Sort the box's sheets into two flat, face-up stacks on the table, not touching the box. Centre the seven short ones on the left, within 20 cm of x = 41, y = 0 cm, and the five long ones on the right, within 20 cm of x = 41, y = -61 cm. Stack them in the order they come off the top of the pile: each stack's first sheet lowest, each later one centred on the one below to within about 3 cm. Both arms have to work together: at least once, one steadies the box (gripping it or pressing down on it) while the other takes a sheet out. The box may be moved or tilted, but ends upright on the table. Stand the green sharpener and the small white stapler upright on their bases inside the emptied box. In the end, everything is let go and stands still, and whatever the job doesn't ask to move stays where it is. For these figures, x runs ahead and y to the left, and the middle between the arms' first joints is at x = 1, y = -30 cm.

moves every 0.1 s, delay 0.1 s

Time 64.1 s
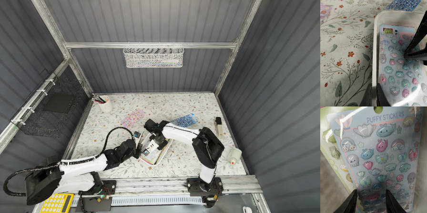C550 R497710337483599501429487569041 L472707337542565563587491451006

R496484497488493517494 L502500498
R495483496488491517500 L503500498
R494483496494490517500 L503500498
R492483497500489517500 L503500498
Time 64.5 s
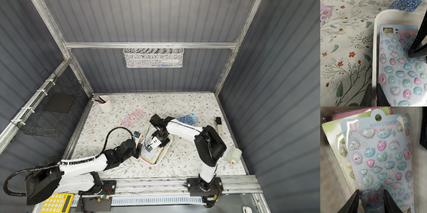C550 R497708337470595489428485567037 L471707337542565563587491451006

R492484497505488517500 L503500498
R492486497508488518500 L503500498
R491489498510490518494 L503500498
R491491500511491516494 L503500498
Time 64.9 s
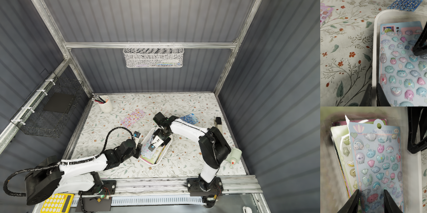C550 R497705336460591491425473561035 L471707337542565563587491451006

R490491502512491516495 L503500498
R488490505514492516500 L503500498
R484490512517495519495 L503500498
R481488519520498521495 L503500498
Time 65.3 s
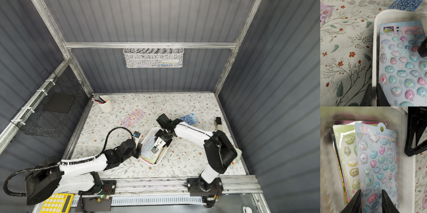C550 R497704336452588497425462554030 L471707337542565563587491452006

R475488524521500522494 L503500498
R469486529523501523495 L504499498
R486496512512501512483
R505512493501501502484 L495498506502496500494
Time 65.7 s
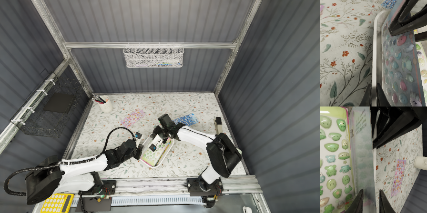C550 R486698347432571518439431539017 L474708334546566559584490446006

R513515483495501496483 L494498507502495500494
R515512483494501496488 L494498506502495500494
R519500481494501495489 L495498506501495499494
R524490479493501494490 L496498505501496499494
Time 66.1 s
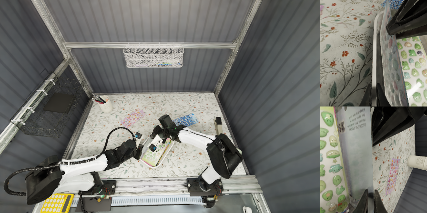C550 R487697346431570519440430538009 L473708335545566560584490447006

R532481475494501496491 L497498504501497499494
R538478471494501496492 L498498503
R543483468494500498493 L498498502
R543487466494500500494 L498499502
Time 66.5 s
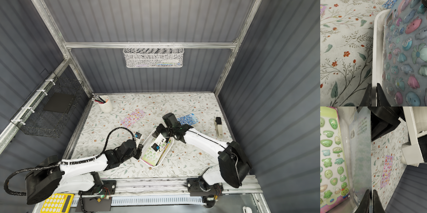C550 R495684344429566525443426534006 L473707335545565561585490448006

R533500470492499499495
R521514468488497497495
R513528470485496493495
R514533475485498491495
